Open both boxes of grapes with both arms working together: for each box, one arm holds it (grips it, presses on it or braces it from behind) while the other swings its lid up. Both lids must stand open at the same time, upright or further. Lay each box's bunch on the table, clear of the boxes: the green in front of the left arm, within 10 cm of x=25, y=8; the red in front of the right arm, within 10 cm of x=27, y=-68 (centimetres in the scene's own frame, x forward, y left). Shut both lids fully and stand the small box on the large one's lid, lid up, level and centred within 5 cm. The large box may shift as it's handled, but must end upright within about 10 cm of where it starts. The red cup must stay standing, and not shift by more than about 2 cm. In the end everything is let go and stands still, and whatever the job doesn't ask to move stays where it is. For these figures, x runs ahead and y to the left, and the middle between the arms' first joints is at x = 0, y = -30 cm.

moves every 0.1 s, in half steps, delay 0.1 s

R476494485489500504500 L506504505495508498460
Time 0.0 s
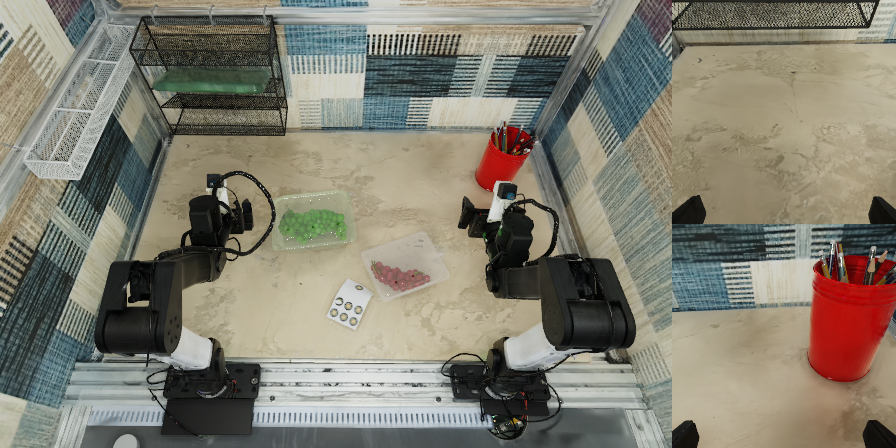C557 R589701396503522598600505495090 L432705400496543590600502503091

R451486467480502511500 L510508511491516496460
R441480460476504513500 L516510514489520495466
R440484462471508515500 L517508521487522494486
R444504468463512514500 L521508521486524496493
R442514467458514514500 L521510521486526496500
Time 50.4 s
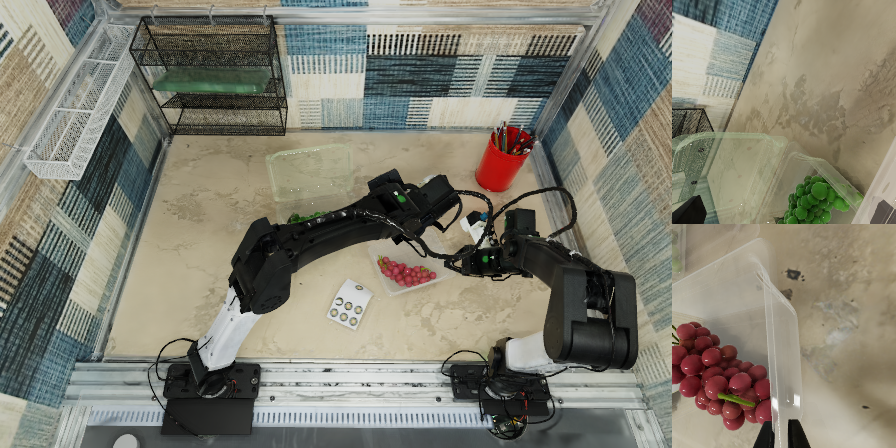C557 R566721364439573531579558518008 L529685389491560580545574450090

R509492500 L516520532
R509492500 L518518528
R507492499 L516516523
R504492500 L516516518
R504492500 L515514516
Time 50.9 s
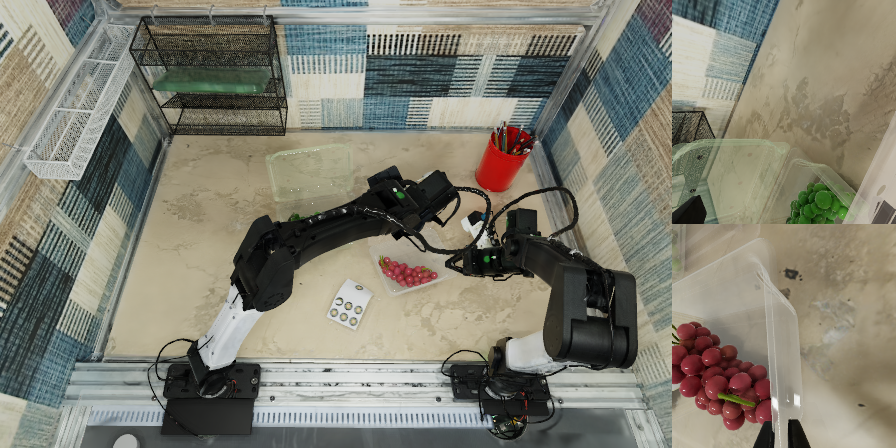C557 R566721364439573531579558519008 L529686391491560580545574450090

R503492499 L515514516
R502492501 L515514516
R499494502 L512514512
R497494503 L507510508
R498494504 L503504503
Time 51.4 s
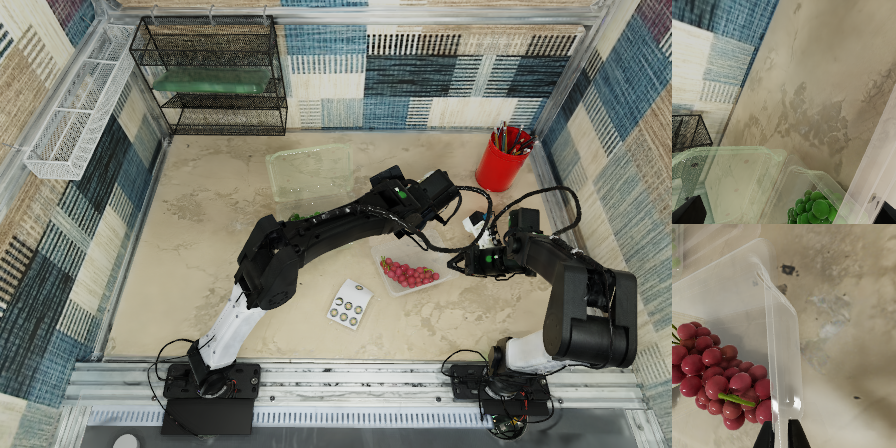C557 R567721363439573530579558518008 L530688393491560580546574450090

R498494505
R498496504
R497496503
R497496501
R497498501
R497498501
R497498501
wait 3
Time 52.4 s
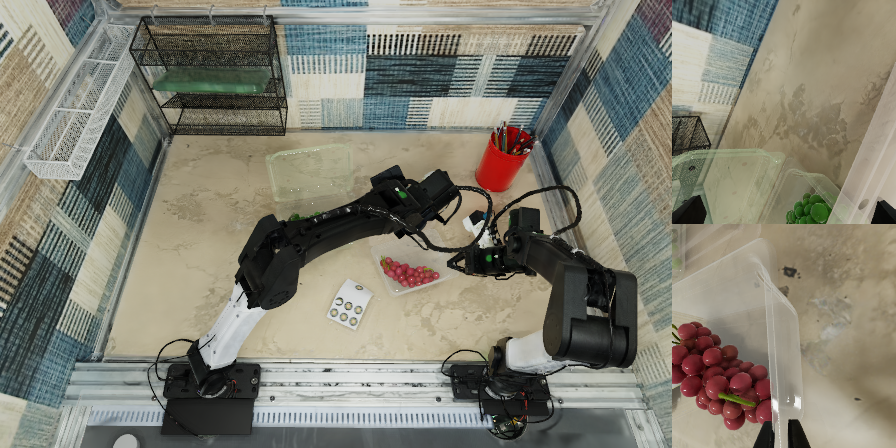C557 R567721363439573530579559518008 L531688393492560580546573450090

hold
hold
hold
hold
hold
R501500498498500499540 L507496470
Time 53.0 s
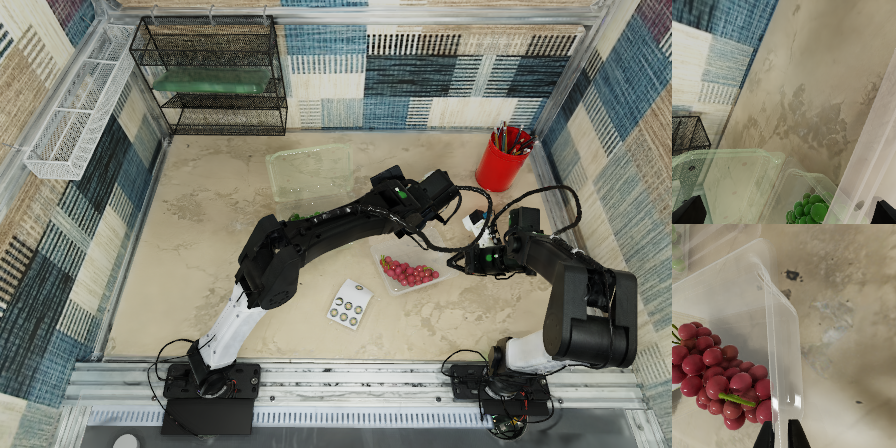C557 R567720364438572531579559519008 L531688393492560580546573450090

R501500498498500499540 L514492440
R501502498498500499535 L511492441
R514490493498500499514 L517486424
R525476487499500497507 L512478420
R525474487 L502474437506494501500
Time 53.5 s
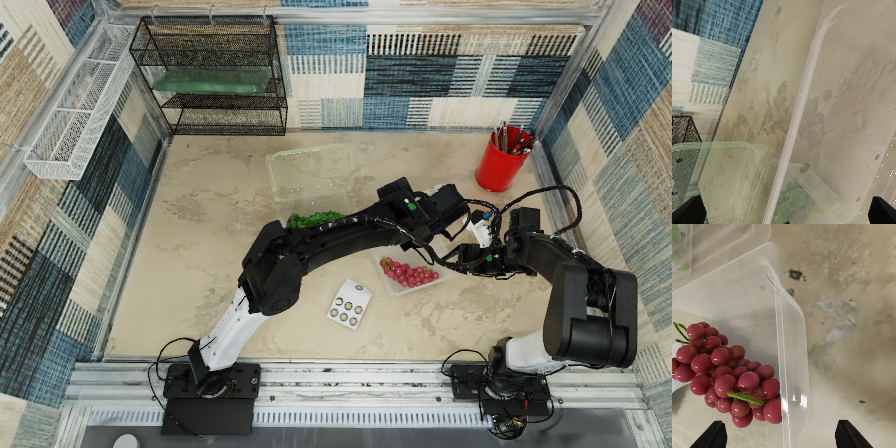C557 R567720363437572530578560519060 L534690386493562578544572447090

R529466485 L491454443501500494500
R528464477 L478440446493506490500
R516456483501482492500 L466428449487512485500
R498450490507470485500 L461422445483518479500
R483448494511458481500 L454442457478518481500
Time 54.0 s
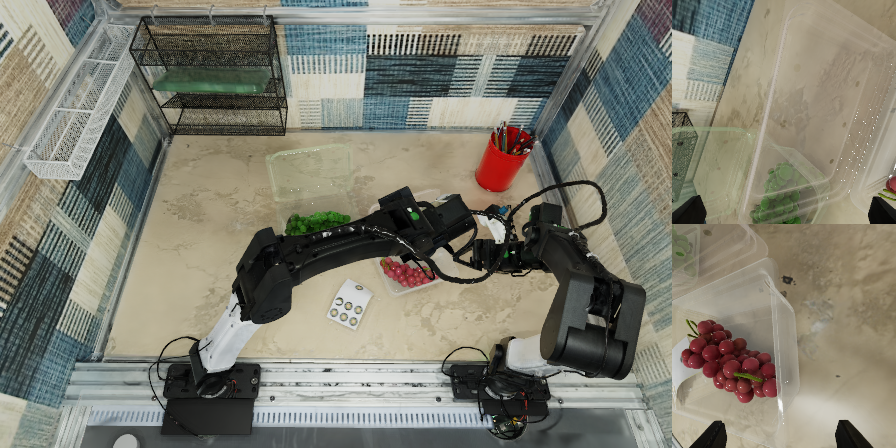C557 R573712363439572532579558521060 L534684375498565576545568443090

R477452492511454476500 L451470473473516488500
R474464486510454474500 L447500496467514491500
R473474483509456471500 L435522512464510497500
R470486480510458469500 L424532518461510498500
R472492480511458470500 L425530516462512496500
